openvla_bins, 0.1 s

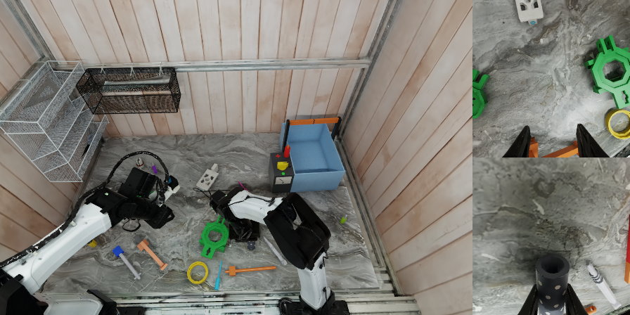R 50 284 902, 29 62 73, 96 -16 -24, 28. L -227 178 829, 29 30 91, 79 47 -40, 46. Camera 903, -3 -63 -78

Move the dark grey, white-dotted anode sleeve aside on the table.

128 124 124 128 128 128 0 128 128 128 128 128 128 127
